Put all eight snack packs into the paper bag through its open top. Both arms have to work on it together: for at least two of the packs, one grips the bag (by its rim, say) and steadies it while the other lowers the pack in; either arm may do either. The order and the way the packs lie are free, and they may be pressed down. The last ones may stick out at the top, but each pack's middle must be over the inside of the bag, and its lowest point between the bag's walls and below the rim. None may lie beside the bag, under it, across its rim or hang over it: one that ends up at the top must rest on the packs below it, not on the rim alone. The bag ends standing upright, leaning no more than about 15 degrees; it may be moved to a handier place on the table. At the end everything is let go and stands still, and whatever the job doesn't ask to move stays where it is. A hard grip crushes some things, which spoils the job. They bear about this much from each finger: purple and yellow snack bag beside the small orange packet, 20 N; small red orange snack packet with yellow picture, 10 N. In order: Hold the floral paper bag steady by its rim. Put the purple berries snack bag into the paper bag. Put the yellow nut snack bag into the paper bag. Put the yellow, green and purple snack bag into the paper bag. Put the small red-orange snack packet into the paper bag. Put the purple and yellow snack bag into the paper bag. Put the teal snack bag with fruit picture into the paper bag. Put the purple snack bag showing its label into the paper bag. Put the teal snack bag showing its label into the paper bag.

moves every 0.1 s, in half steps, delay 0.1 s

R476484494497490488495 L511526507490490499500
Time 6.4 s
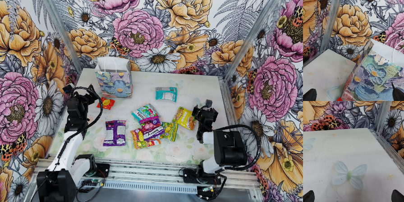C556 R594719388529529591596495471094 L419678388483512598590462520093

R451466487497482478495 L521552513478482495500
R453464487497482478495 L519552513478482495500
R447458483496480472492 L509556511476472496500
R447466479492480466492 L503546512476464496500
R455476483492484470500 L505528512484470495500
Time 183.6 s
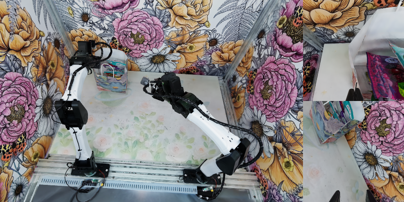C556 R512657382458544579545434560031 L423678440492567574599514498003

L528554500484510477498
L530552498484510477498
L530552498484510477498
L530552498484510477498
L530550498485510479498
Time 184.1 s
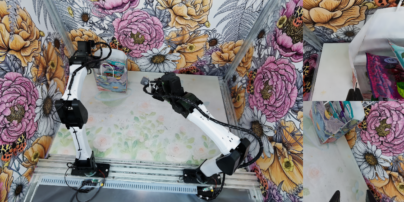C556 R512657382458544579545434560031 L423679441493568573599513498003

L532544496487512483498
L532538494487512487498
L534530492489512489498
L529526490489512493498
L523520488492510495498
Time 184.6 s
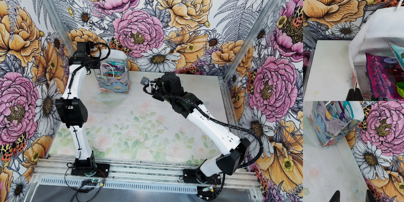C556 R512657382458544579545434560031 L423683442498570571600505497003

L517512489494506498498
L509508491496504500498
L502504496
L496502496
L494500496
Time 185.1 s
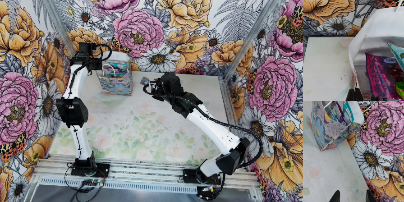C556 R512657382458544579545434560031 L427685441503572569600502494003

L494500498
L494500496
L494498496
L494498496
L496498498
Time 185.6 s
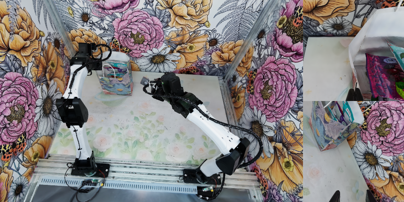C556 R512657382458544579545434560031 L426685441503572569600502494003

L496498498
L496502500
L498508504
L501512508
L501516512
L501516512
L501516512
L501516510498500504540
L501516512498500504540
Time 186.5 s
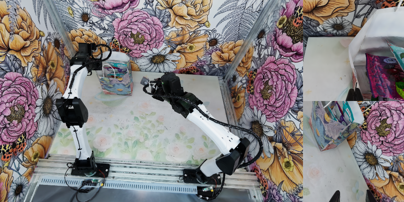C556 R512657382458544579545434560031 L427685441503572570600502494010

L498520506496500504525
L488532495488496505500
L481534491486494505500
L483534491486494505500
L485534491486496505500
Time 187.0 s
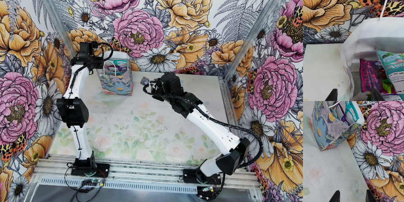C556 R512657382458544579545434560031 L429683443505569573600502492042

L489528493490498503500
L494514494494498502500
L496502496
L496500498
L496500498
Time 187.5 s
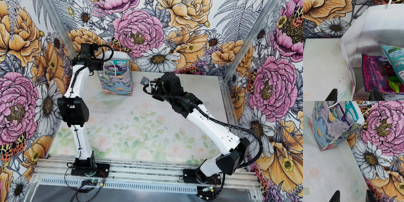C556 R512657382458544579545434560031 L428687442503572569600503493042

L496500498
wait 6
L496476476504500500500
L495454454510500499500
L495436430518500499500
L495416420526500498500
L499398428540502497500
L498394432546502497500
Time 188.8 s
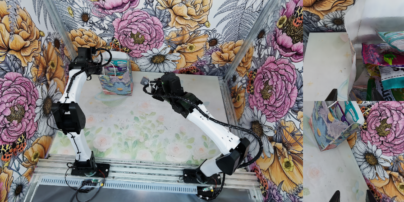C556 R512657382458544579545434560031 L427683431502571571600503493042

L499420460538502496500
L505440492530504496500
L511458513522504497500
L513478513514506495500
L513482509512506495500
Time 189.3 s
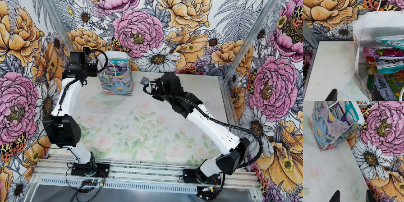C556 R512657382458544579545434560031 L425674423501560580600505496042

L513484507510506495500
L512486505510504497500
L508484503508502497500
L506486500
L506484498
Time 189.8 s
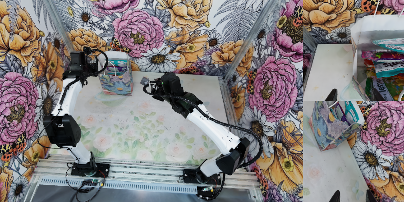C556 R512657382458544579545434560031 L426673425503558582600504494042

L504488496
L504492496
hold
hold
L500506500
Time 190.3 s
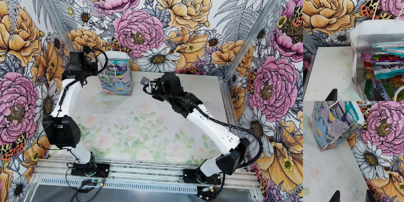C556 R512657382458544579545434560031 L426671424503556583600504494042

L498504500
L500506500
L500504500
L500506500
L500504500
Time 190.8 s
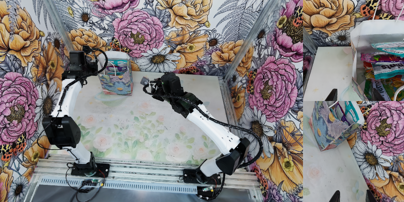C556 R512657382458544579545434560031 L426671424503556583600503494042

L498504500
L500504500
L500504500
L498504500
L500504500
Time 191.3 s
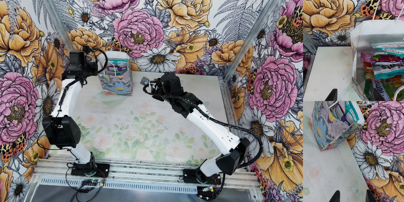C556 R512657382458544579545434560031 L426671424503556583600503494042

L500504500
L500504500
L500504500
L500504500
L500504500
done
